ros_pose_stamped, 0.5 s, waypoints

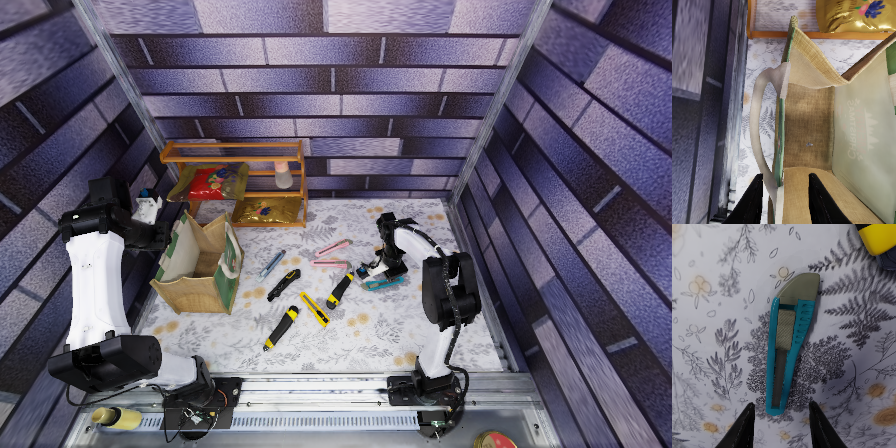R 327 -237 62, -1 -1 -100, 93 36 -1, 39. L 300 400 300, 49 10 -87, 8 -99 -8, 32. Camera -136 -59 880, 64 0 -76, -1 -100 0
right_pose: {position: {x: 0.3272, y: -0.2369, z: 0.0621}, orientation: {x: -0.565, y: -0.825, z: 0.006, w: 0.001}}
right_gripper: {position: 0.0394}
left_pose: {position: {x: 0.3002, y: 0.3999, z: 0.3003}, orientation: {x: -0.966, y: -0.029, z: -0.253, w: 0.047}}
left_gripper: {position: 0.0321}

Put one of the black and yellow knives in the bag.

right_pose: {position: {x: 0.3262, y: -0.2371, z: 0.0698}, orientation: {x: -0.588, y: -0.809, z: 0.008, w: 0.005}}
right_gripper: {position: 0.0453}
left_pose: {position: {x: 0.2977, y: 0.3279, z: 0.2915}, orientation: {x: -0.974, y: 0.010, z: -0.221, w: 0.048}}
left_gripper: {position: 0.0447}
